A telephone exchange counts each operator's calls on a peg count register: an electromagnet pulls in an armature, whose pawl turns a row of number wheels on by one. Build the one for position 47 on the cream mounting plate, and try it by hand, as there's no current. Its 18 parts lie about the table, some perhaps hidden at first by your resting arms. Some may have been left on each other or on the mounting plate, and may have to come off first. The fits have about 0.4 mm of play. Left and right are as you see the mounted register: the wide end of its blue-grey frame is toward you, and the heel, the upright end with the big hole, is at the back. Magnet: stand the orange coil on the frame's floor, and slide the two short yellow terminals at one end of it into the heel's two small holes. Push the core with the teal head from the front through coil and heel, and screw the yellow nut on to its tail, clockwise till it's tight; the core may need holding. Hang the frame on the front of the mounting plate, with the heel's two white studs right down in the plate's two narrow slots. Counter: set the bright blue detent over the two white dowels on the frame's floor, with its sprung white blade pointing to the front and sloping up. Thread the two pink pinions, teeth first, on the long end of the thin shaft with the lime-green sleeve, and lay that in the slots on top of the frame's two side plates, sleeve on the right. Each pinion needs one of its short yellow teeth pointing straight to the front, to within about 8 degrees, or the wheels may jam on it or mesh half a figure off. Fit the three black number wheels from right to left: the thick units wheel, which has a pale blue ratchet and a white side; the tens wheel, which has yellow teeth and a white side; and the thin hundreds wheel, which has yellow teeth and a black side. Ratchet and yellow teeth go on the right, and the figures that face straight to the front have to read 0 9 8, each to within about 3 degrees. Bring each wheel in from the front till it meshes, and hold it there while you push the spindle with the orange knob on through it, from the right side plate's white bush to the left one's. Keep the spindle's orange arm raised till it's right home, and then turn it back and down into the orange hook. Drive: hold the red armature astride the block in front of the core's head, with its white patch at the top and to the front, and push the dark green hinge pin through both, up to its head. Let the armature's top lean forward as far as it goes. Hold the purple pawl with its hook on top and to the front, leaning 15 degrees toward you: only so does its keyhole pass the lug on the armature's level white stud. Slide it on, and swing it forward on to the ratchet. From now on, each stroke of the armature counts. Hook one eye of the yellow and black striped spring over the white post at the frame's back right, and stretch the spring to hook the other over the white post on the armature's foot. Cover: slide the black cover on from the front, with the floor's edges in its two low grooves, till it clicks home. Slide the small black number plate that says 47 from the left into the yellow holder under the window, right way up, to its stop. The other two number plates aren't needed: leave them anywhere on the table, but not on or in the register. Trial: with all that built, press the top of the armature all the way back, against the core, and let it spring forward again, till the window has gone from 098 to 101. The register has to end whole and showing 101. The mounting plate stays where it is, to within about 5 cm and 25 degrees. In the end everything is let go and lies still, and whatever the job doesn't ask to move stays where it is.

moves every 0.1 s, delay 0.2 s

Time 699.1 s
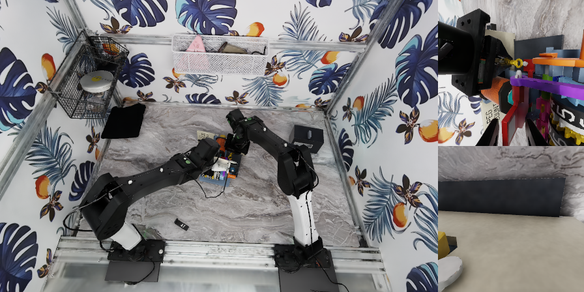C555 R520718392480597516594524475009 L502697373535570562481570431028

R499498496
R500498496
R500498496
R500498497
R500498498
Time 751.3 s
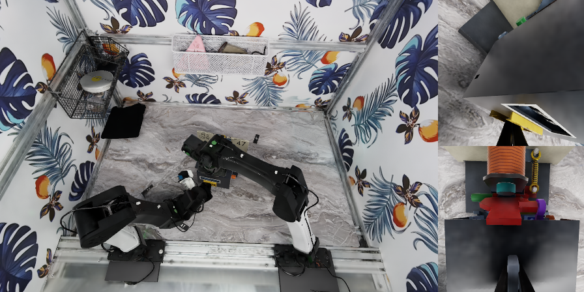C555 R502697360508593535597500477010 L497717352542549576565425512000

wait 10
L501499503500499499500
R500500500 L501497504501498499500
L501496505502498498500
L501494506502498498500
L501493507502497498500
L501492507503497497500
L501492507503497497500
L502492507503497497500
L501492507503497497500
L501492507503497497500
L501492507503497497500
L501492507503497497500
L501492507503497497500
L501492507503497497500
L501492507503497497500
L501492507503497497500
L501492507503497497500
L501492507503497497500
L501492507503497497500
L501492507503497497500
L501492507503497497500
R500500500501500499517 L499495500502497498500
R500500500501500499517 L497498493501498500500
R501500500500501499513 L495503484499500502500
R504502501 L492508476497502504500
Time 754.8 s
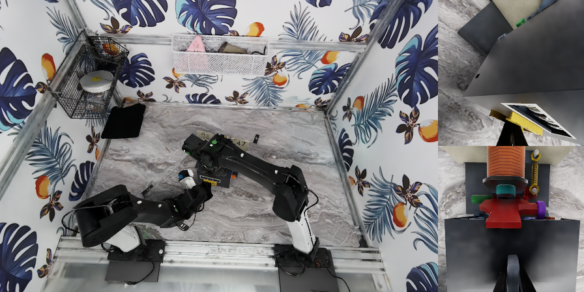C555 R502697360507594535597501477025 L497717352542549577565425512000

R504497497 L487512469492506508518
R504492493500501498500 L483516466488509513518
R504482491 L481516466486511515513
R503474489501501501500 L481518464484514516500
R514477482502500502500 L481517462483516517500
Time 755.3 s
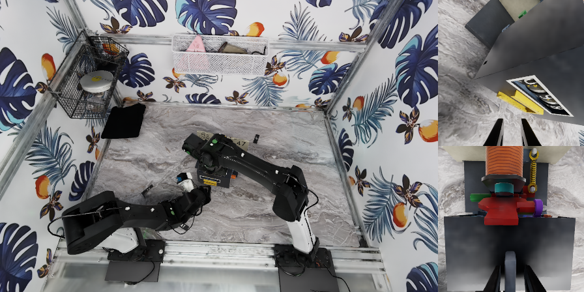C555 R503695359508594534597500477025 L494717345543555572570430512018

R526483476 L482514462483516517500
R538485473 L484510464484516515500
R538484476503501503500 L484510466485515515500
R530488482504501503500 L484511471487512513500
R529493483503501502500 L485509473487512512500
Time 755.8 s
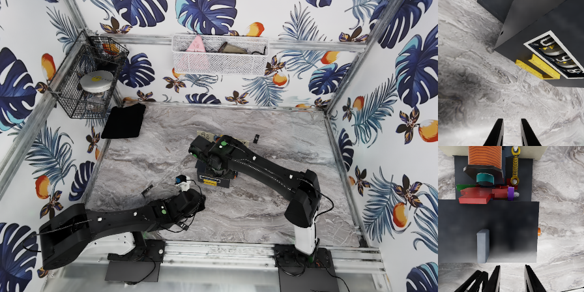C555 R512689351508594533597499477025 L489718335544572554582443508018

R531495483503501501500 L485507474487512511500
R530497484 L488504476489511509500
R532494483503501501500 L489503475489513509500
R534494482503501501500 L488503475488513510500
R532496484 L488502478490512509500
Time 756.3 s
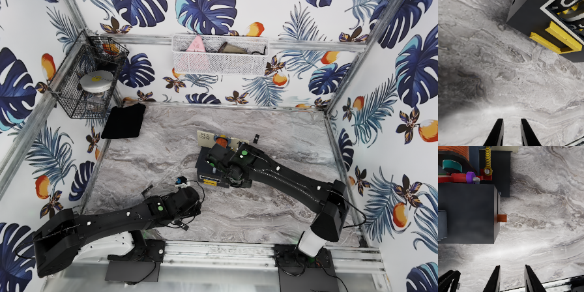C555 R524688343508594533597500477025 L485719328541582539589454504018

R534495483 L488502478489512509500
R537496482 L486503477488513510500
R533498484 L487503480490511509500
R522499490 L486504480489513510500
R511500497 L484505478487514512500
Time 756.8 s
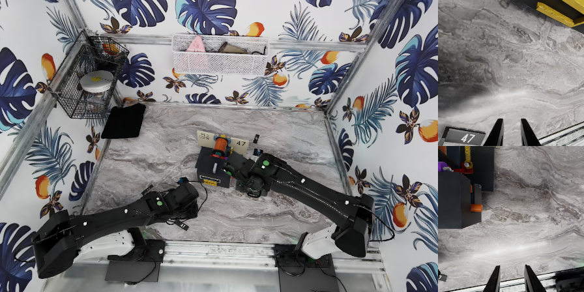C555 R536686335506594534597502477025 L482718324537589526593463496018

R507503500 L483503480485515513500
R506504500 L482503479485516513500
R506504500 L481503480485516513500
R506504500 L480504480485517514500
R505502501 L480503482484517514500
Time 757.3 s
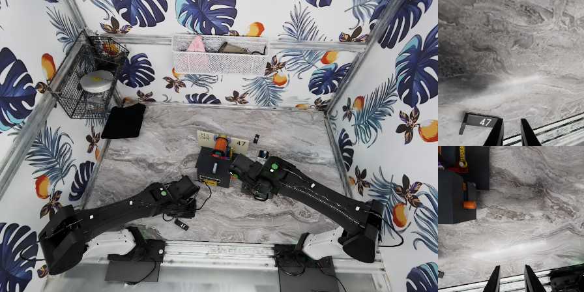C555 R537685334506594534597502477025 L478719321526596510596475486018

R504499502 L480503484484516514500
R503498502 L479502485484516514500
R502498502 L478502485483516514500
R501498502 L478501485483516514500
L478500486484515514500
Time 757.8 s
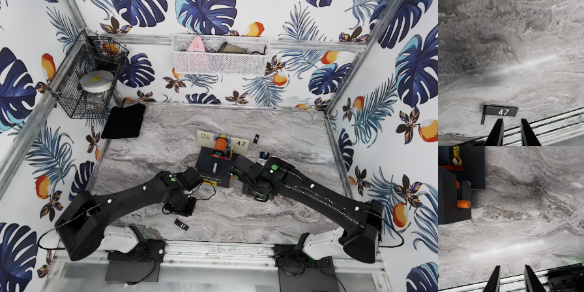C555 R538686334508594534597501477025 L473720321511599492595487472018

L481499485487512511500
L481498485488511511500
L480498486487510512500
L481498487488509512500
L480499488487510513500
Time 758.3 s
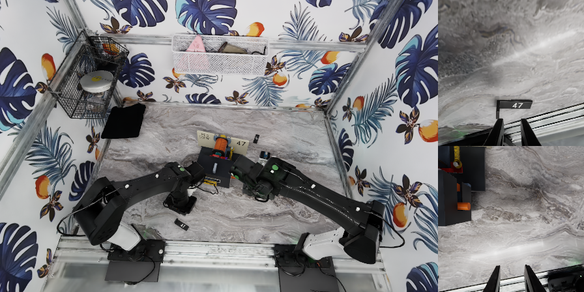C555 R539686334508593535597501477025 L470721321498598479591493459018

L480498488486510514500
L482497489488508512500
L484496487491505509500
L485493485494503507500
L487493486495502506500
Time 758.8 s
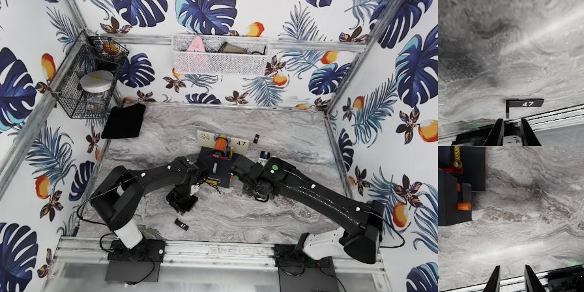C555 R539686334508593535597501477025 L468723322486595471587498451018

L488493487495501506500
L489493487495501506500
L490494488496500505500
L493495491497500503500
L496497494
